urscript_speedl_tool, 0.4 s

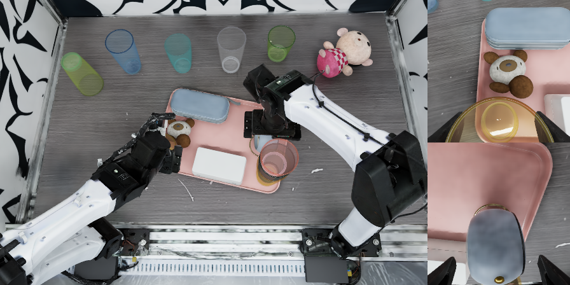R 123 777 275, 1 100 -1, 100 -1 -5, 89. L -165 789 248, 13 77 62, 98 2 -22, 80. Camera 873, -3 95 31, 100 3 0

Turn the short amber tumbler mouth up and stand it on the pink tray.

speedl(in_tool([-0.004, 0.004, 0.040, 0.00, 0.00, 0.00]), a=5) # right
rq_move(1) # right
speedl(in_tool([-0.020, -0.003, 0.015, 0.02, -0.03, 0.01]), a=5) # left
rq_move(47) # left
